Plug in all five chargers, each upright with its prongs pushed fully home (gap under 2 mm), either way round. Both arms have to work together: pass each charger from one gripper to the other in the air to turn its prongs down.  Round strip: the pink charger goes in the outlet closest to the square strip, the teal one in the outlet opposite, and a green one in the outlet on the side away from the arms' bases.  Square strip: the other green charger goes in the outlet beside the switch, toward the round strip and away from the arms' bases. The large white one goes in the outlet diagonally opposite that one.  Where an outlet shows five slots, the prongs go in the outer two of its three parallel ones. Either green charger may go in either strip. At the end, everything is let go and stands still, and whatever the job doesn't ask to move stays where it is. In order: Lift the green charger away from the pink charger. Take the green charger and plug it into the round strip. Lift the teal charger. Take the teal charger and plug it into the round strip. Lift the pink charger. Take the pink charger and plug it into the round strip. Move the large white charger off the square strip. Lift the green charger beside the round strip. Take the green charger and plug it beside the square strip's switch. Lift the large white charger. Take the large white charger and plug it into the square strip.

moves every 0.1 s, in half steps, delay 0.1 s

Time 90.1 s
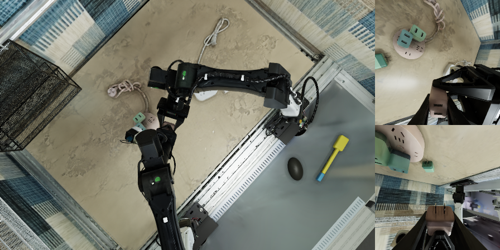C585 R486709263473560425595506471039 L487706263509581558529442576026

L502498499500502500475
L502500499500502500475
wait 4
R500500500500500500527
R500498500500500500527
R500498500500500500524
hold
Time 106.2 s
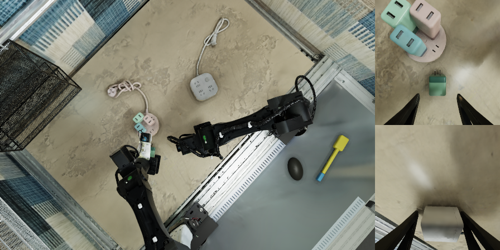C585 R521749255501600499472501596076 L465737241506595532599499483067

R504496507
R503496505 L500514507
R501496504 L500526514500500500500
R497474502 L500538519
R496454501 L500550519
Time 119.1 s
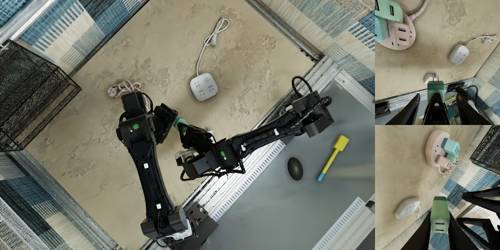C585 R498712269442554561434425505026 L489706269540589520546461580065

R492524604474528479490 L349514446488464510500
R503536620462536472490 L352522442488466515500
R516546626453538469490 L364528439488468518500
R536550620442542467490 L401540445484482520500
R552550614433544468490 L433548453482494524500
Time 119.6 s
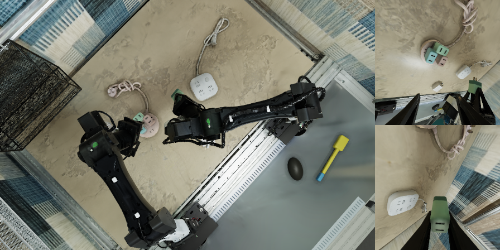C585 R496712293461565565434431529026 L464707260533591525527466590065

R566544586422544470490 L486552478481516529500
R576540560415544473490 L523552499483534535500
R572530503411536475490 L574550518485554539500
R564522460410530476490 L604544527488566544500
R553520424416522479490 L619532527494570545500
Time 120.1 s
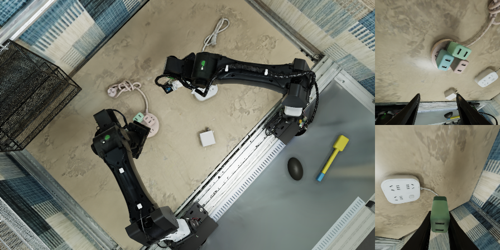C585 R506713320490591540447461575026 L468721256524597506545484588065

R549518415422520480490 L618522525500570543500
R542532426436516483490 L617512521504566538500
R533540437450512485490 L618506515508562533500
R523558451463508488490 L623500508509556525500
R520576461472506490490 L625494504512552518500
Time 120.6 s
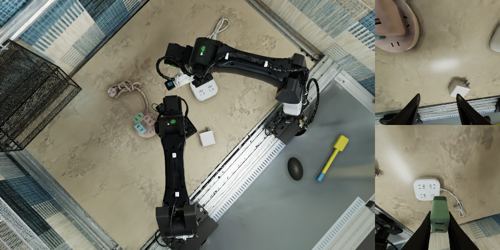C585 R511714313498599511454489588026 L501728259507600494584497554065

R513578465477504491490 L605504500512542514500
R504566473482502498490 L585518499512534511500
R497542478484502501490 L545528499511520509500
R498530479486502500490 L513532508510510508500
R500518478484502498490 L492516517510502508500
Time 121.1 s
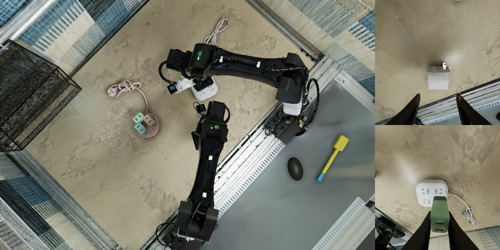C585 R513724311501600506454495589026 L524734255503600494596499528065

R505516478483502497490 L489504519510500508500
R508516476485502496490 L487498516510498508500
R508518476485502496490 L486498512508498509500
R509516477487502494490 L485498510506498508500
R508514483489502495490 L485494510506498508500
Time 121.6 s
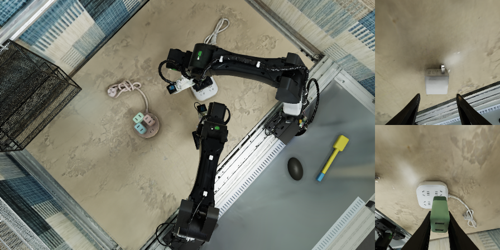C585 R513725310500600504455497589026 L524736256503600496596498528065

R507510488492500496490 L488494510506498508500
R507504493 L491494508506500506500
R505502497 L496494508
R504500499 L499494506
L501494502
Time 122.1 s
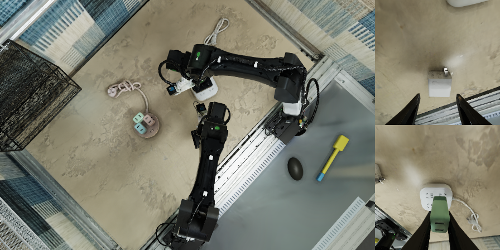C585 R513726308501600500455501589026 L522736257499600498596501527065

L503494501
L503494501
L502496499
hold
hold
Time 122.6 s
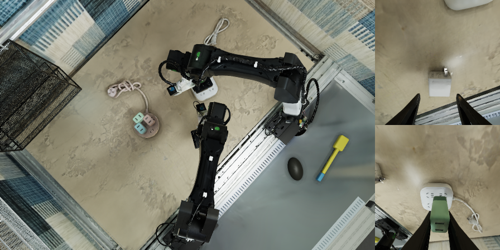C585 R513726308502600499455501589026 L522735258499600499596501527065

hold
hold
R502500503 L503518498497500499516
R506502506 L508532497497500499516
R507502507502500499490 L508544497497502499508
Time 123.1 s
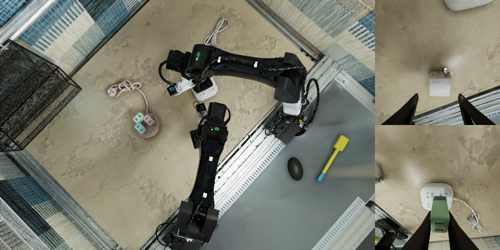C585 R514727308502600499455502590026 L522735258499600499596501527076

R507498510 L506552498
R501500509 L506556501
R500508507 L506560501
R497510507 L504562499
R494510506503498505490 L503560498
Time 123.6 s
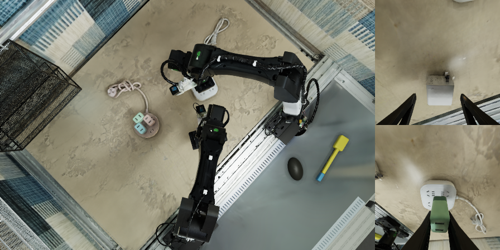C585 R516729309505600498456504590026 L522741257500600501596500527080

R491506508504498507490 L504548499
R491504508504498507490 L504536499
R488498508504498507490 L503528498
R488494508503498505490 L503526493493500500500
R490494507503498505490 L502526492491500501500
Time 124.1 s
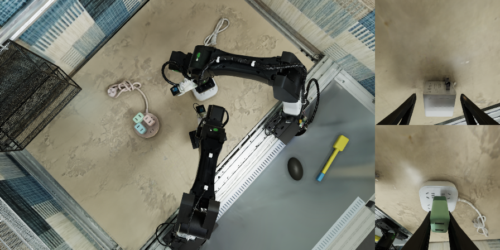C585 R516731309505600498456504590026 L523744258500600502596500528080

R490492507503498505490 L502526492491500501500
R490494507503498505490 L502524492493500500500
R492494506 L504512495
R492492506 L503504498
R493494504
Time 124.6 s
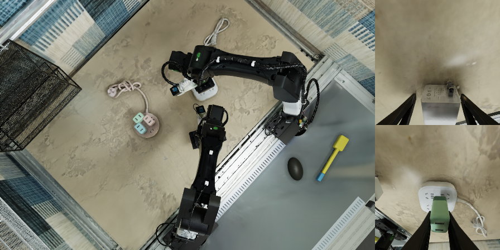C585 R516731309504600499455503589026 L522748258499600499596501527080

R495494503
R494494502
R496494501
R497496499
hold
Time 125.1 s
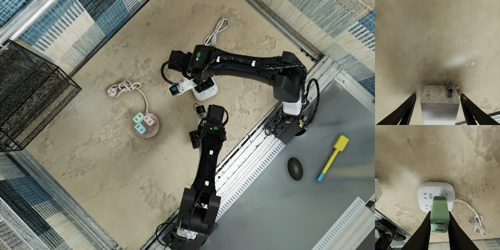C585 R515731310503600500455502589026 L523748258499600499596501527080

hold
hold
R500500500 L500500500500500500460
R498502501 L500500500500500500460
R497502502 L500500500500500500460
R497504502 L499500498500500500460
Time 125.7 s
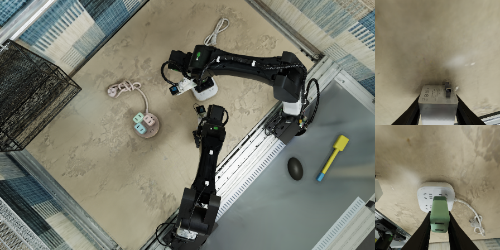C585 R515731310503600500455502589026 L523748258499600499596501528054

R497506502 L499500498500500500460
R498508501 L499500498500500500460
R499512503
R501516502
R503518501
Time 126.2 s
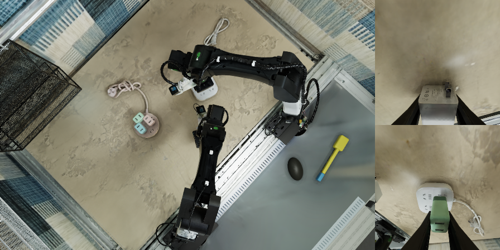C585 R514731310502600500455501589026 L523748258499600499596501528054

R504522499
R507530500
R509536499
R511542498
R509542499
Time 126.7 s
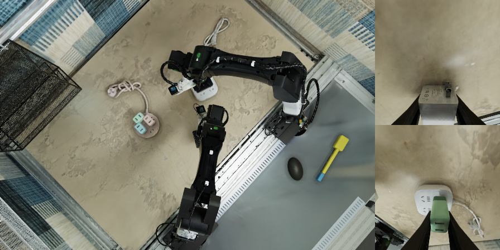C585 R514732310501600500455500589026 L523748258499600499596501528054

R509546499
R509548499
R509554499498500494490
R509558499498500494490
R507564500497500492490
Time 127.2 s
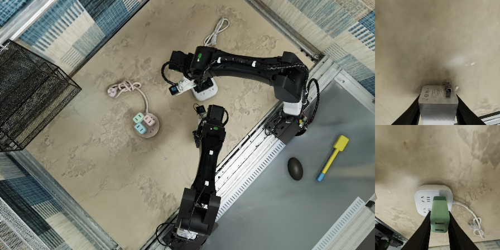C585 R514732310499600501455499589026 L523748258500600499596501528054

R506566498497500492490
R506566498496500491490
R506566498496500491490
R506566498496500491490
R506566498496500491490
R506566498496500491490
R506566498496500491490
R506566498496500491490
R506566498496500491490
R506566498496500491490
R506566498496500491490
R506566498496500491490
R506566498496500491490
R506566498496500491490
R500500500500500500490
L500500500
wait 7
R500500500
R500498500
R500492500
R500484500
R499482496
R499482491
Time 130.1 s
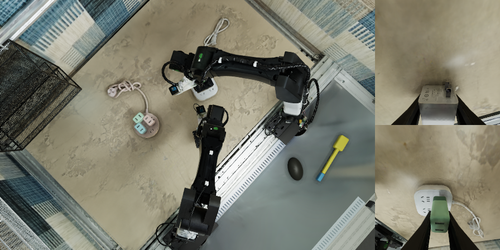C585 R514732310498600501455498589026 L523748258500600499596501528054

R506488491497500495490
R512490497493500490490
R513498498493500490490
R512508499496500491490
R513516498496500491490
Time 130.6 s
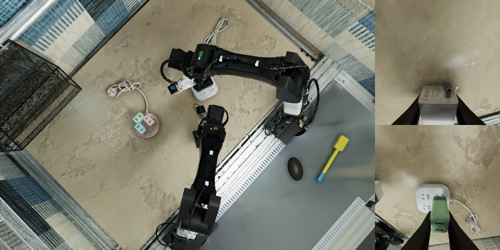C585 R513729311498600501455498589026 L523748258500600499596501528054

R512518499496500491490
R512516497497500492490
R512514497496500493490
R511512495496500493490
R511514495496500493490
R511512495497500492490
R509510496497500495490
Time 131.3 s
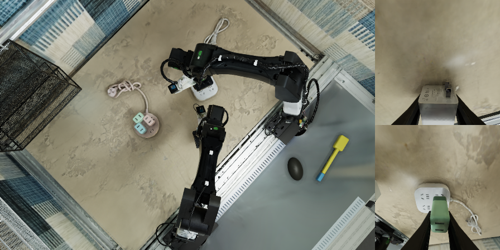C585 R513730311499600501455499589026 L523748258499600499596501528054

R507508496
R505504497
hold
hold
hold
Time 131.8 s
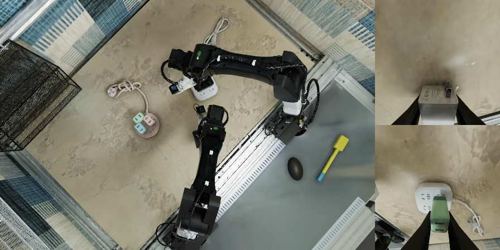C585 R514731311502600500455501589026 L523748258499600499596501528054

hold
R501502497
R501504497
R501506497
R496504498
R494502499
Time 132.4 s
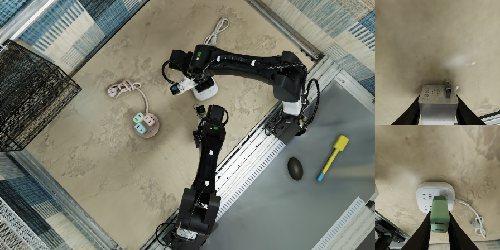C585 R516732310503600499455502589026 L523748258499600499596501528054

R494502499
R494504499
R494506499
R494510499
R494514499
R494520499
R493528500
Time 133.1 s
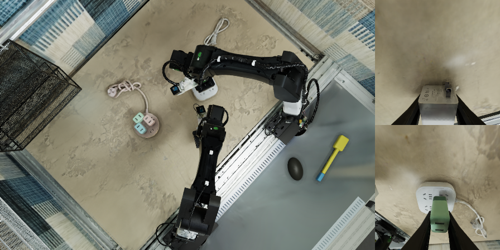C585 R516732310503600499455502589026 L523748258499600499596501528054

R493536500
R493542500
R493548500
R493550500
R493556500
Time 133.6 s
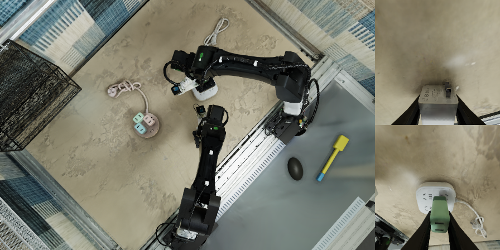C585 R516732310501600500455501589026 L523748258499600499596501528054

R493562500
R493568500
R493568500
R493568500
R493568500
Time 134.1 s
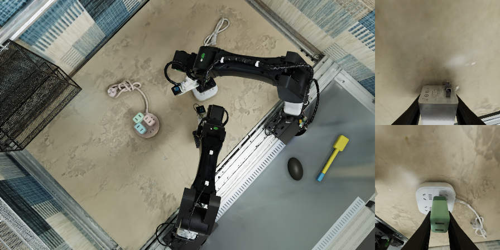C585 R516732310499600500455500589026 L523748258499600499596501528054

R493568500498500494490
R493568500498500494490
R493568500498500494490
R493568500498500494490
R493568500498500494490
R493568500498500494490
R493568500498500494490
R493568500498500494490
R493568500498500494490
R493568500498500494490
R493568500498500494490
R500500500500500500490
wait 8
R498502501
R498498501
R498492501
R498484501
R498482504
R498480508
R493482507
R486482507501500502490
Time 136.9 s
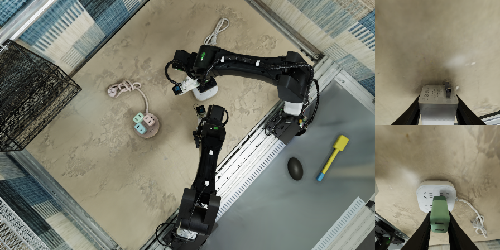C585 R517732310501600500455501589026 L523748258499600499596501528054

R481484503502500499490
R479488502
R484496498
R492498498
R492498498
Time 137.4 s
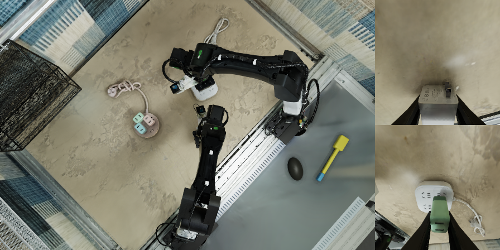C585 R516731311502600499455502589026 L523748258499600499596501528054

R492498498
R492498498
R492498498
R492498498
R492498498
R492498498
R493498497
R496498501
R497498502
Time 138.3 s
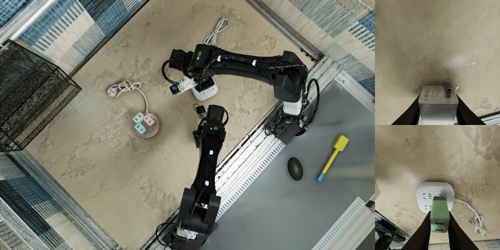C585 R515731310503600499455502590026 L523748258499600499596501528054

R496498505
R497498502
R497496502
R497496502
R497496502
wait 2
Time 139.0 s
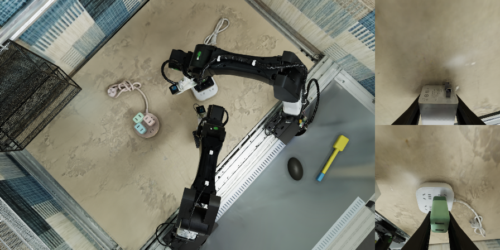C585 R515731310502600499456502590026 L523748258499600499596501528054

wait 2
R500506500
R499512498
R499512498
R501514497
R503516498
R505520497
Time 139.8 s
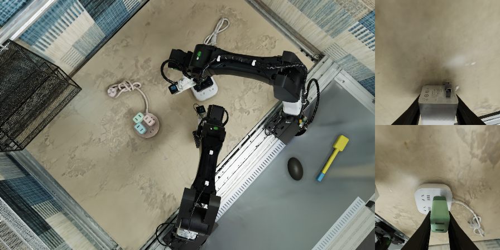C585 R514731311501600500456500590026 L523748258499600499596501528054

R507524496
R508526494
R509526496
R511524495
R511522495498500494490
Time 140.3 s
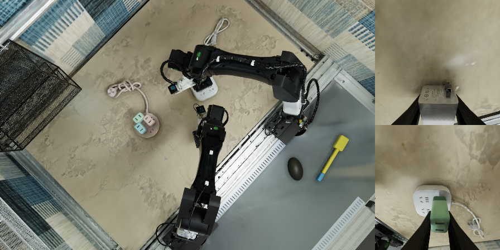C585 R513732311500600501456499590026 L523748258499600499596501528054

R511522495498500494490
R511522495498500494490
R511522495498500494490
R511522495498500494490
R511522495498500494490
R511522495498500494490
R511522495497500495490
R511522495497500495490
R511522495497500495490
R511522495498500494490
R511522495498500494490
R505510497498500494490
R500498500497500495490
R500492500497500495490
R500486500497498495490
R502482503
R502480506
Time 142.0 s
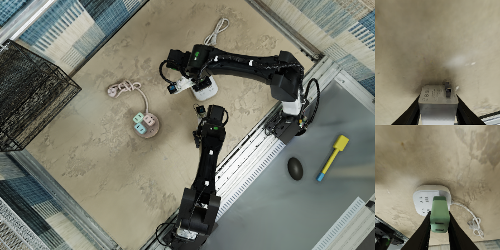C585 R513732311501600500456500590026 L523748258499600499596501528054

R505480504
R508482502498498497490
R511484498
R512484497497496495490
R508488497
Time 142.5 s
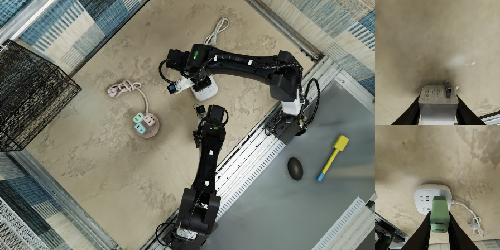C585 R513732311503600500456502590026 L523748258499600499596501528054

R505490497
R502492496
R501492497
R501492497
R501492497
R501492497
R501492497
R501492497
R501492497
R502492499
